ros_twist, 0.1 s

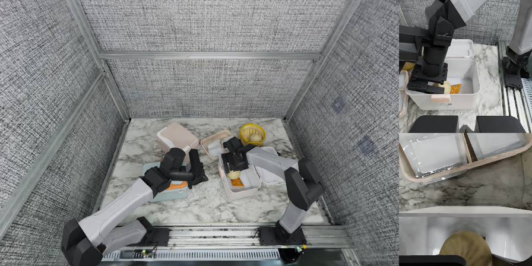R 300 -125 51, 33 7 -94, 22 -98 1, 69. L 180 37 219, 15 -89 -43, -98 -17 2, 0. Camera -121 66 900, 63 -1 -77, -1 -100 0

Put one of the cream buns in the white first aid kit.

right_twist: {linear: {x: 0.003, y: 0.000, z: 0.001}, angular: {x: 0.00, y: 0.00, z: 0.00}}
right_gripper: {position: 0.064}
left_twist: {linear: {x: 0.000, y: 0.000, z: 0.000}, angular: {x: 0.00, y: 0.00, z: 0.00}}
left_gripper: {position: 0.000}
